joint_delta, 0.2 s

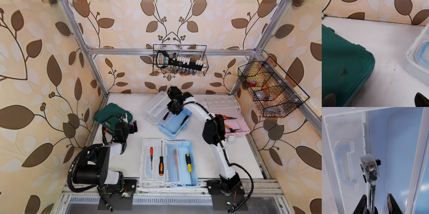R joints 31 138 130 -60 -3 71, 475 -9 99, 31 24 -92, -58 -72 -38, 21. L joints -3 81 21 36 -2 -7, 374 292 95, 91 -1 -41, 3 -100 9, 93. Camera -130 60 882, 64 1 -77, 1 -100 0

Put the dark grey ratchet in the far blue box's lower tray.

R499479504479499497499
